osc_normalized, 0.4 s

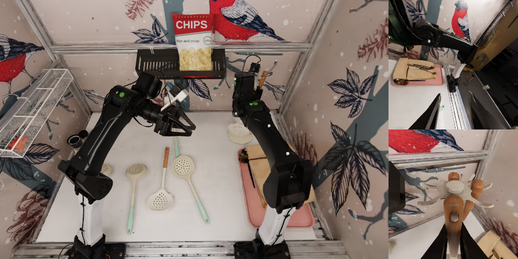R 537 -289 350, 86 -40 -31, -42 -91 1, 19. L 269 -41 410, -39 -90 -20, -84 26 48, 45. Camera -113 -56 874, 64 0 -77, -1 -100 0

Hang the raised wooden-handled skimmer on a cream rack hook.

[0.009, -0.005, -0.010, -0.003, -0.009, -0.001, 1.00, 0.000, 0.000, 0.000, 0.000, 0.000, 0.000, 0.03]
